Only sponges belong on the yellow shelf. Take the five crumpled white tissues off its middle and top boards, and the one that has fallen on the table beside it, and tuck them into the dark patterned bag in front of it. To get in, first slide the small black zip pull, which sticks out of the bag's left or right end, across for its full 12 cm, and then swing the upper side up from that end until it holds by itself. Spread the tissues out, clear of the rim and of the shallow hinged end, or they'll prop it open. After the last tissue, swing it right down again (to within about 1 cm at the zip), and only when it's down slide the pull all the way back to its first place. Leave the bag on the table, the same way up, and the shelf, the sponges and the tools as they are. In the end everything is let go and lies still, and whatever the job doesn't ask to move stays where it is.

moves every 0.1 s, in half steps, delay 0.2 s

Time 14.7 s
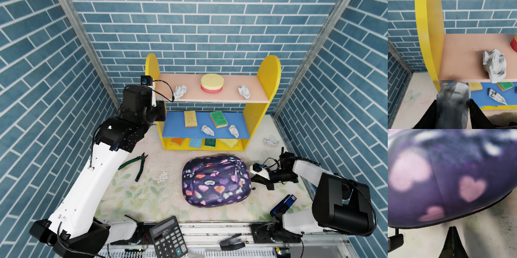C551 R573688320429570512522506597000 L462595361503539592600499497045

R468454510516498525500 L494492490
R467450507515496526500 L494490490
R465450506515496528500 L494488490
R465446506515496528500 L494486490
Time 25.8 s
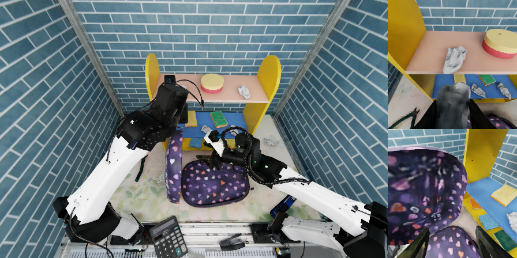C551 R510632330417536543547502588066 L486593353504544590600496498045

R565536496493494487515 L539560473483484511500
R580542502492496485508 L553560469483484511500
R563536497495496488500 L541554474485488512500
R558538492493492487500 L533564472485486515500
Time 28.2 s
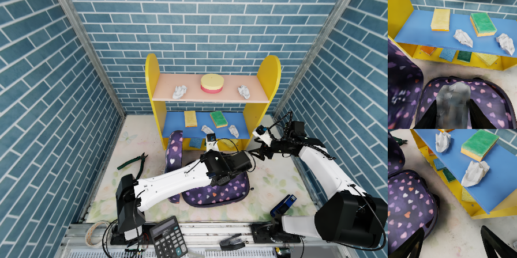C551 R575657351440567544558499582080 L516647329491566575599498514045

R550528504486496493500 L480574465494496508500
R567534515483500489500 L475592457490498510500
R551532502484500492500 L479574462492498511500
R546534502482498491500 L478574464493498510500
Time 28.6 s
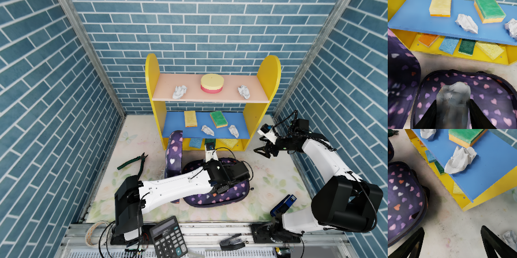C551 R586661357444571542559498581080 L516658324490568573599497516045

R550534504482498491500 L477578463493498510500
R565538519481500490500 L472598455491498513500
R550536504481502492500 L472578463491498513500
R546536504480502491500 L475576466493498512500
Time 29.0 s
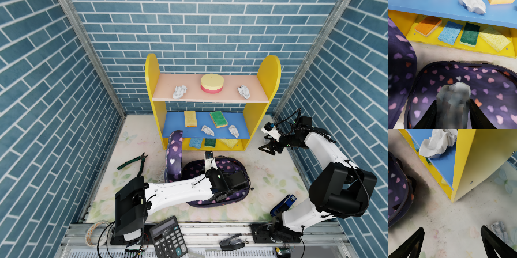C551 R595665362450576540560497580080 L516668320491569571599496516045

R546536506478500491500 L474584468493498514500
R559538520477502488500 L470600463491500518500
R566546521475504487500 L469602465490500519500
R564550516473504488500 L469596468492500519500
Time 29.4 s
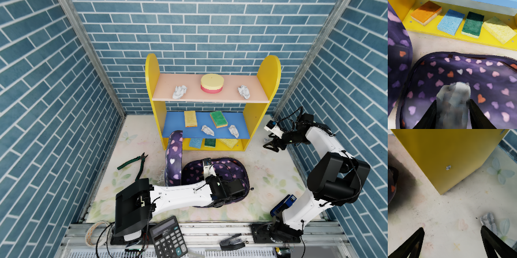C551 R603668368455581538561496579080 L516675317493571570598493517045

R550542508473502490500 L471578473492500519500
R550542508473502490500 L469572477494500520500
R550544508472504489500 L467570480494500520500
R552542509472504489500 L463570480495500522500
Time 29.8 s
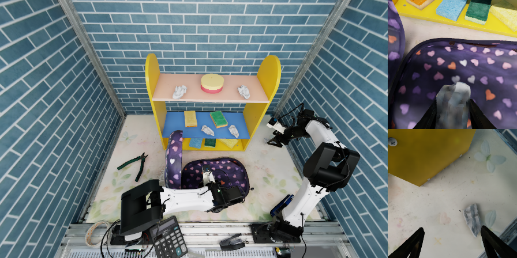C551 R614674377464587534563496578080 L517685315493572569598492518045

R549544506472504489500 L461570479495500522500
R537540495472504494500 L461554479495500522514
R530536486473504495500 L461540479495502522514
R519530481474502498500 L460510477495502522510
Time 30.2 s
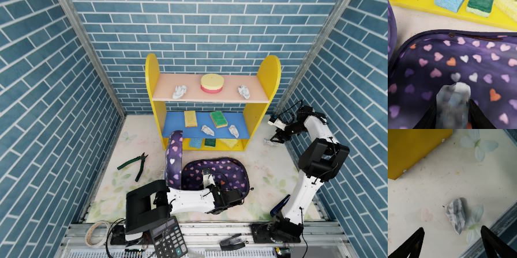C551 R622678384472591530564495576080 L517690315493572569598492519049

R515526476477502501500 L459492474496502525500
R506522472478500502500 L458490473496502525500
R500520466479500505500 L461476475495502522500
R496518464481500506500 L464470479496500520500
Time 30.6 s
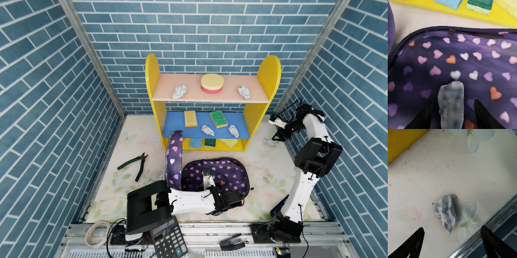C551 R625680387476593527565495576080 L517689313493572569598492518059

R495516466483500507500 L465468481497500519500
R495516468485500508500 L465474481496500520500
R494516469485500508500 L461480479498502521500
R496514473487500507500 L461484479497502523500
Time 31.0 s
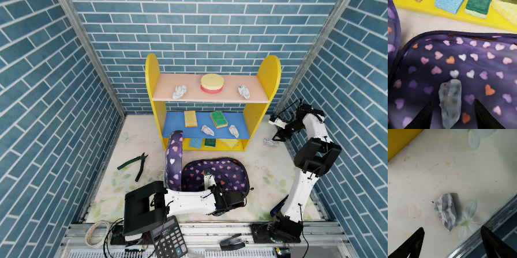C551 R625681386476594525565497576080 L518684313493573568598492518059

R494510481491500504500 L461484479498502521500
R495504488494498503500 L464480483499500520500
R497502494 L463482485499500520500
L465488486499500520500
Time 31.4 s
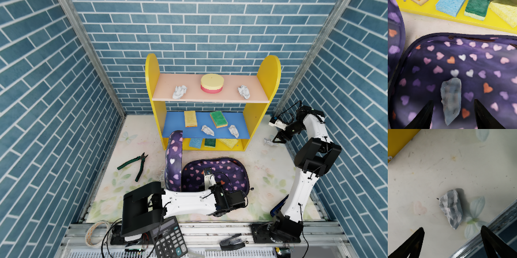C551 R625682383474594521566502575080 L517682312493573568598493518059

L463494485499502520500
L462498487498502521500
L464498488499502520500
L464500488499502520500
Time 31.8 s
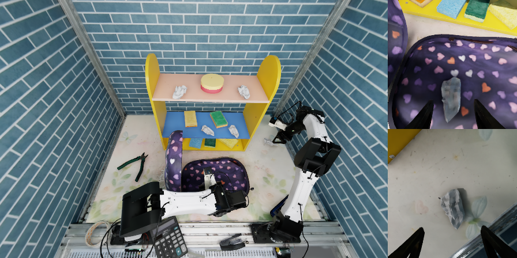C551 R625683382473594520565503576080 L517681311493573568598493519059

L464500488499502520500
L465500488497502519500
L468502492498500517500
L475504496500500513500
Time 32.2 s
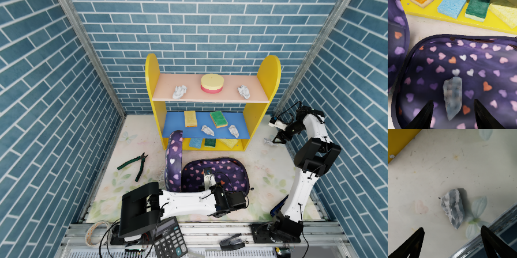C551 R625683382473594520565503576080 L516680310491573568598496518059

L483504498500500509500
L489504499501500507500
L493504501
L495504502
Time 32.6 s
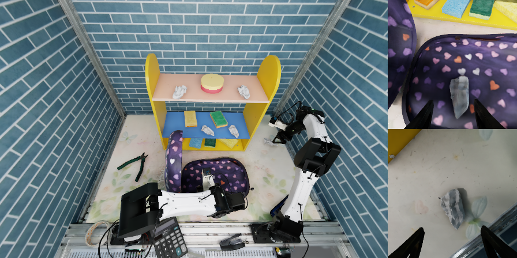C551 R625683382473594519565503576080 L513680310488573567598500518059

L499504502
hold
hold
hold
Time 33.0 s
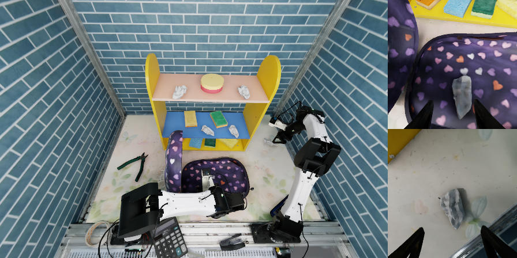C551 R625683382473594520565503576080 L513680309487573567598502518059

R495520504502506501500 L504478509503502499508
R495540509502508501500 L509454518503502499508
R493556510500512500500 L511426526504504500511
R493550517504512497500 L516404533505506498507
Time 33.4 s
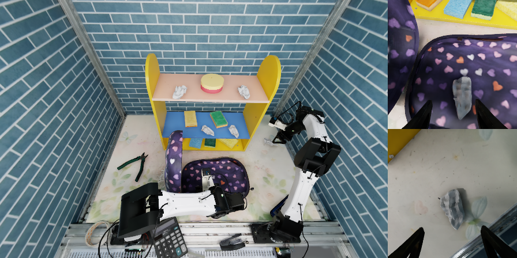C551 R625686382473594518566504575080 L512680310486572568598502518066

R494538520506512497500 L511408535505506498500
R497528519506510497500 L504408536506506501506
R494520520506508497500 L502406535505508503506
R492520519506506497500 L505400537507508504500
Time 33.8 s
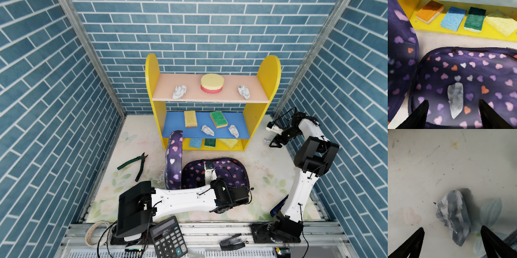C551 R625695382473594519570506572080 L516668314489571570599500516075

R489518512 L502418530505506503500
R486518509 L500416530506506501500
R484516509 L497414532505506503500
R485520508 L500400538506508501500
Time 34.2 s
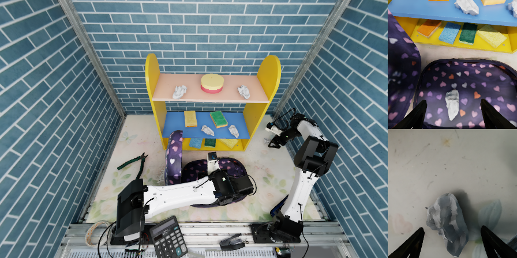C551 R626697384474594522571503570080 L517656318490569572599501513078

R484520505 L500416534506506501500
R486516501498500499495 L498420533505508503500
R487514500498500499495 L497422532506508506500
R485514499496500500493 L500410538507508504500
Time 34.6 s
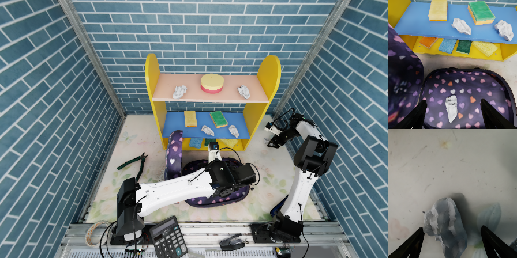C551 R625698385475594523572502570079 L517644322492567574599500510078

R486514497496500500493 L500430534505506503500
R487512500496500500493 L497438535505508507500
R489510499498500499493 L494440537504510509500
R495508497498500499493 L495426543505510507500
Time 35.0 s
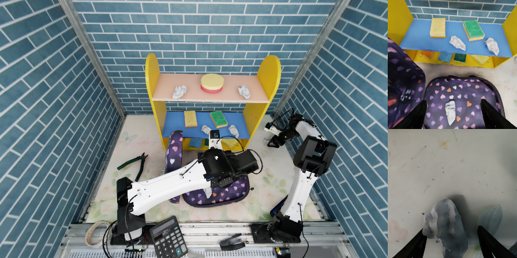C551 R624699385475594523571502570069 L517631326495564577600498507078

R499504497498500499493 L496438537506508506500
R500502496498500499493 L492440536506510506500
R501502494498500499493 L486442540505512507500
R501502494498500499493 L484430548506514506500
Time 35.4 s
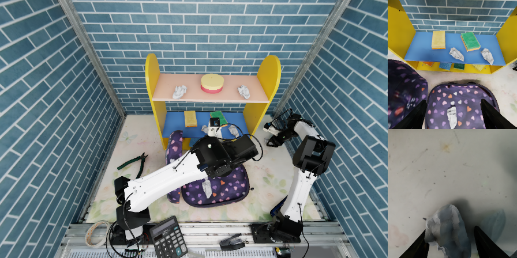C551 R624699386475594523571502570058 L516620331497561579600499504078

R499502493496500500493 L490440540506512501500
R498502490496500500493 L487448538505516503500
R498502492497500501493 L481452540505518503500
R498502492497500501495 L472438549507520499500
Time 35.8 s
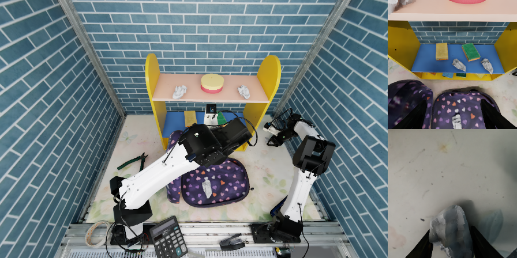C551 R624700386476594524571501570051 L511610337498558582600502501078

R498502492497500501495 L479434539509518491500
R498502492496500500506 L476422537513522484500
R498500492 L470416539516524483500
R498500492 L460416549516526483500
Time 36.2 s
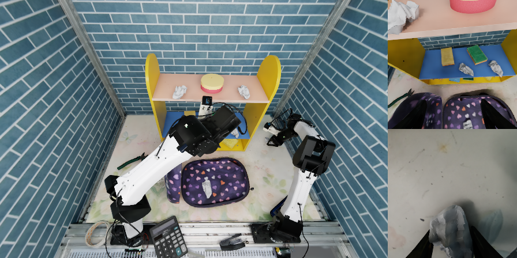C551 R624700386476594524571500570050 L505607344498557582600508496078

R498502492 L477432540515522485500
R498502492 L486440543515526485500
R498500492 L487446550515530488500
R498500492 L483446554516530486500
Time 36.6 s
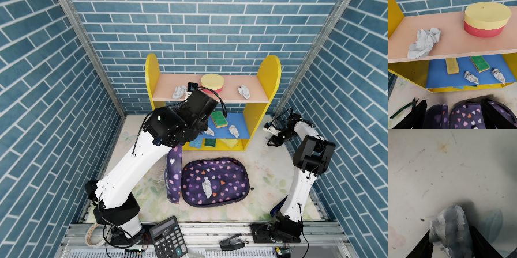C551 R624700386476594524571500570050 L496599350504554584599506492078

R498500492 L473436560522530484500
R498500492 L477428556525534484500
R498502492 L493430544525532484500
R499490493 L498430542525532484500
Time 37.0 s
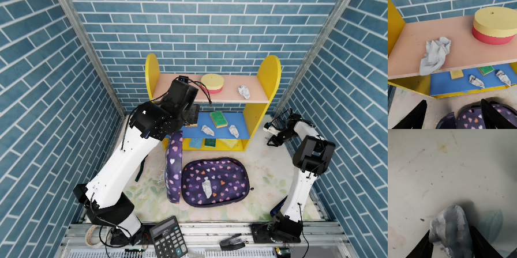C551 R624700386476594524571500570050 L487597359510553584599506485078

R500482491 L504436540525530484500
R500478491 L504440536524528485500
R503468495 L503440533524524485500
R504458500 L511440526523524487500
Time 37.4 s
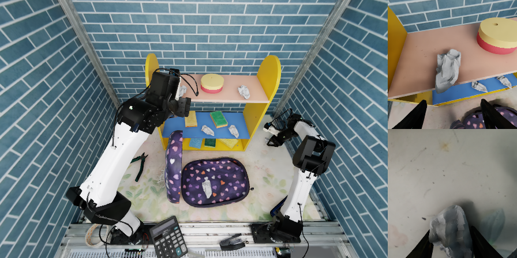C551 R624699385475594522571503570050 L482595365517551584598503479078

R506452506 L510440524523522487500
R509446516511500497500 L510440524523518487500
R512448524515500497500 L513440523523516487500
R513444527517500498500 L514440521523516487500
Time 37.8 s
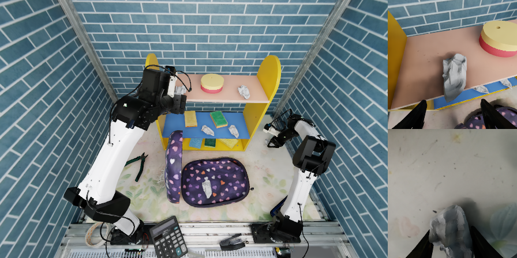C551 R623698381474595516571508570050 L480595367521550584596502474078

R515440531518500496500 L513440523524514488500
R515436531518500496500 L511440526524514488500
R516440529518500496500 L512440524524514488500
R515448526518500496500 L513442523524512490500
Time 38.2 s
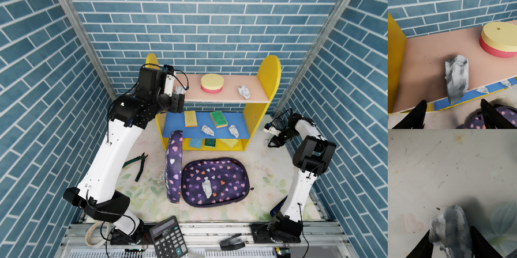C551 R623696381474595515571509570050 L479594368524550584596502472078

R514456525518500496500 L517444520522512489500
R515456526518500496500 L517444518522512489500
R515456528518500496500 L517444518522510489500
R515456528518500496500 L516444517522510489500
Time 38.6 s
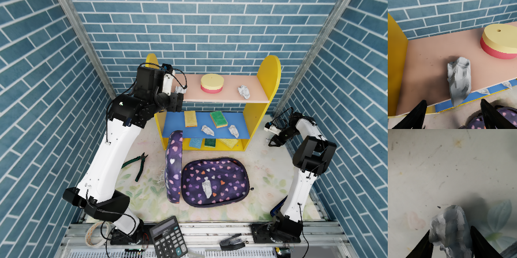C551 R623695381474595515571509569050 L479594369524549584596502471078

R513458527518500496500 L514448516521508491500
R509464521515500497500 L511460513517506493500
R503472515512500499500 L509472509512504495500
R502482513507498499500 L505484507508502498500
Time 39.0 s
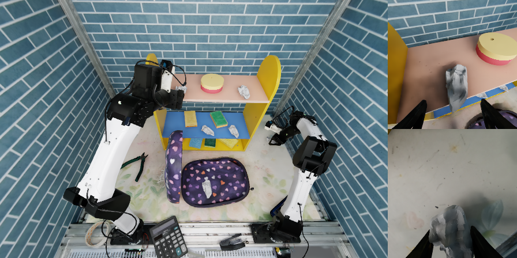C551 R623692383475595518571505570050 L480589370529543586595500468078

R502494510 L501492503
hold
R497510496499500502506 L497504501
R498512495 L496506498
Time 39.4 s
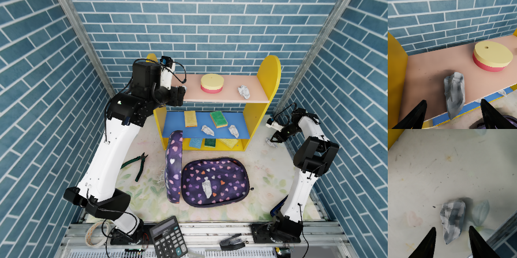C551 R624688385476594523571501570047 L481586371531539587594500467078

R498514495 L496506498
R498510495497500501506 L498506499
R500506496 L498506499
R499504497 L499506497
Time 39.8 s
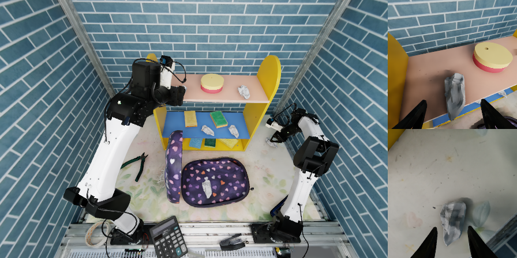C551 R624689385475594522571502570041 L481586371531538587594500467078

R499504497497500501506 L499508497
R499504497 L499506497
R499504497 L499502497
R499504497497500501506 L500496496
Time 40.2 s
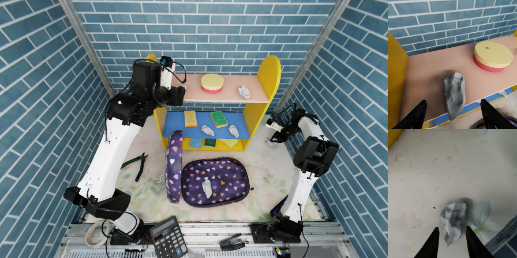C551 R624689385475594522571502570036 L481587371530540587594500467078

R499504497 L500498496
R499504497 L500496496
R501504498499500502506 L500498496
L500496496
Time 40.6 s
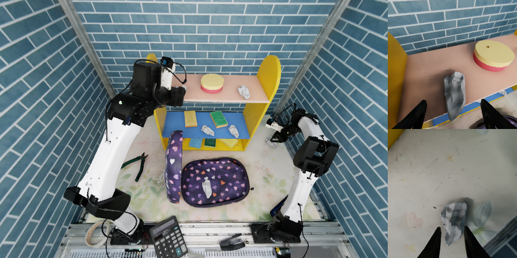C551 R623689385475594522571502570033 L481587371530540587594500467078

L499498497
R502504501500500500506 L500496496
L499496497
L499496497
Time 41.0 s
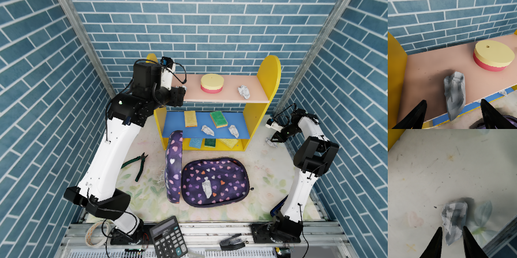C551 R623689384475594522571503570027 L481587371530540587594500467078

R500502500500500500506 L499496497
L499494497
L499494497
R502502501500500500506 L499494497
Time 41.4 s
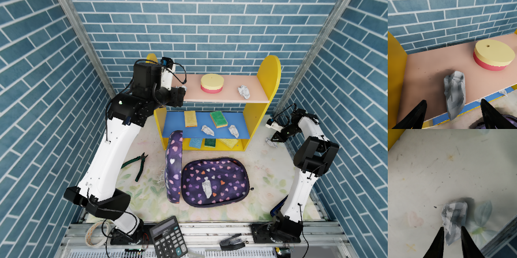C551 R623689384475594522571503570022 L481588371530540586594500467078

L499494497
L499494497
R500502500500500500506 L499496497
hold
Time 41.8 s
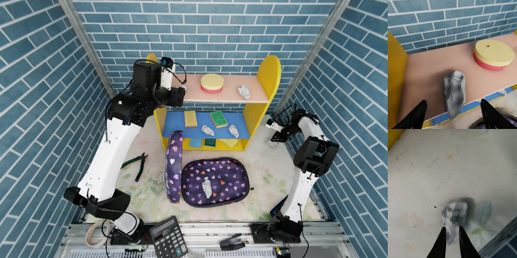C551 R624689384475594522571503570019 L481587371530540587594500467078

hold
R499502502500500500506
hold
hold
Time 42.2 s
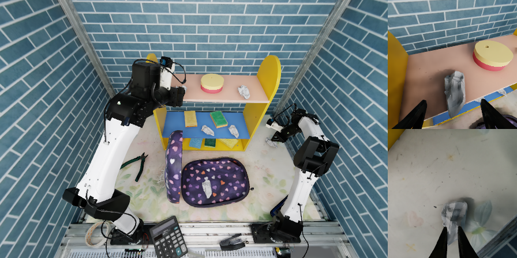C551 R624689384475594522571503570012 L481587371530539587594500467078

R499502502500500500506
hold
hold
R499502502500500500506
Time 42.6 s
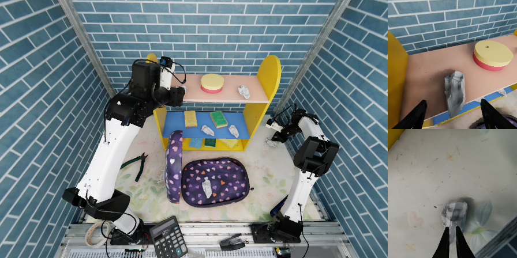C551 R624689384475594522571503570008 L481587371530539587594500467078

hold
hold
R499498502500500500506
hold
